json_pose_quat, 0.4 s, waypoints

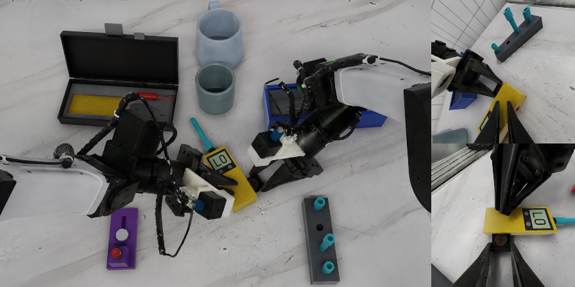R 311 -76 18, -39 68 -62, 88 48 -2, 29. L 284 -15 44, 5 -87 -49, -75 29 -59, 11. Camera 10 -4 703, 47 1 -88, 0 -100 -1
{"right": {"position": [0.311, -0.076, 0.018], "rotation": [0.382, -0.461, -0.772, -0.215], "gripper": 0.029}, "left": {"position": [0.284, -0.015, 0.044], "rotation": [0.188, 0.368, -0.782, 0.467], "gripper": 0.011}}

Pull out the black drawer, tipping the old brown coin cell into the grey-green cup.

{"right": {"position": [0.320, -0.092, 0.018], "rotation": [0.355, -0.471, -0.783, -0.198], "gripper": 0.023}, "left": {"position": [0.284, -0.012, 0.033], "rotation": [0.185, 0.382, -0.786, 0.450], "gripper": 0.010}}
